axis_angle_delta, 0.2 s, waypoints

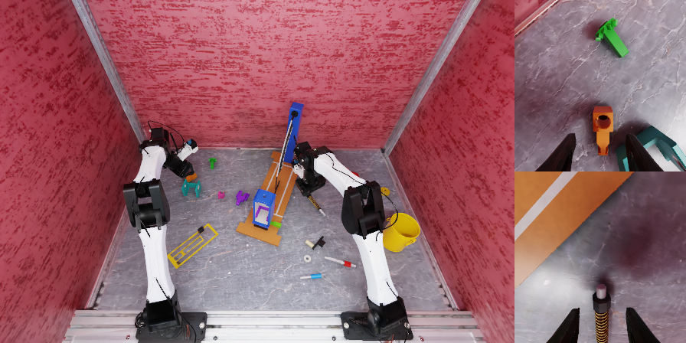R 475 -162 41, 12 -12 -99, 47 -87 16, 41. L 566 350 69, 37 -31 -87, -65 -76 -1, 46. Camera -127 61 893, 64 -1 -77, 0 -100 1

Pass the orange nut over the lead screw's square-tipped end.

right position: -0.3 -0.3 -2.1; rotation: -0.13 0.99 0.09 2.2; gripper: 4.1
left position: 0.1 0.0 0.1; rotation: 0.83 0.36 -0.43 0.5; gripper: 4.7
